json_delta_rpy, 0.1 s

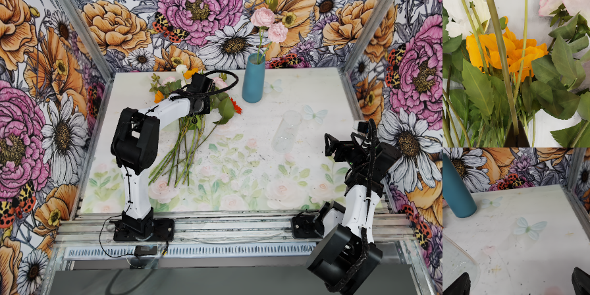R 268 -372 166, 95 11 -30, 8 -99 -12, 94. L 478 125 81, 57 0 -82, 0 -100 0, 1. Camera -160 22 888, 48 1 -88, -1 -100 -2

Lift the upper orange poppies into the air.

{"right": {"position": {"x": 6.1, "y": -1.7, "z": -3.4}, "rotation": {"roll": 0.3, "pitch": -1.4, "yaw": 3.1}, "grip": 1.00}, "left": {"grip": 0.00}}
